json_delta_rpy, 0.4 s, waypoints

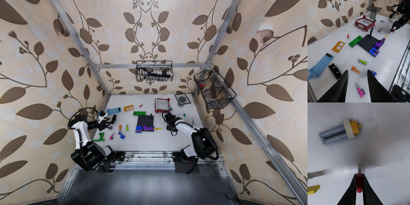R 234 -218 40, 24 -7 -97, -26 -96 1, 12. L 222 316 224, 56 -61 -57, -74 -67 -1, 41. Camera -140 -64 896, 64 2 -77, 1 -100 -2

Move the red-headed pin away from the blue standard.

{"right": {"position": {"x": 1.2, "y": 1.5, "z": -8.2}, "rotation": {"roll": 0.0, "pitch": -0.3, "yaw": 0.1}, "grip": 0.00}, "left": {"rotation": {"roll": -0.1, "pitch": 0.0, "yaw": 0.0}}}
